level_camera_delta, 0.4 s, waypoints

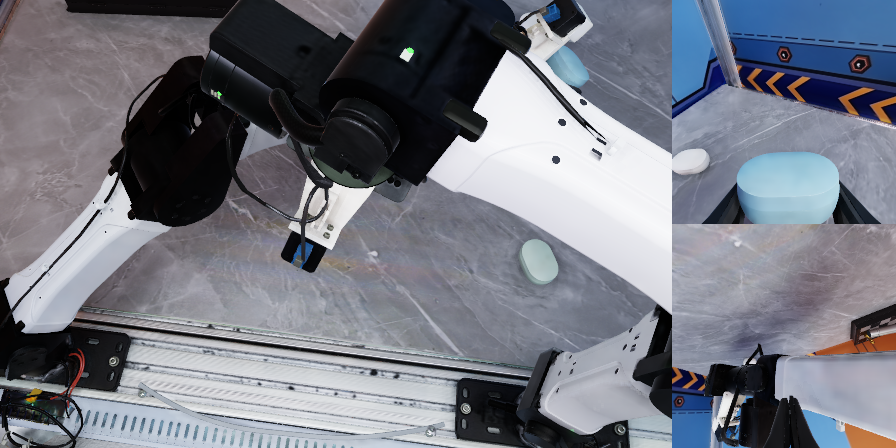R 26 429 288, 6 82 56, -89 -21 40, 0. L 282 559 468, 91 29 30, 30 3 -95, 58. Camera 701, 0 91 42, 100 0 0

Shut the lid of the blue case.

L504578504493492519488
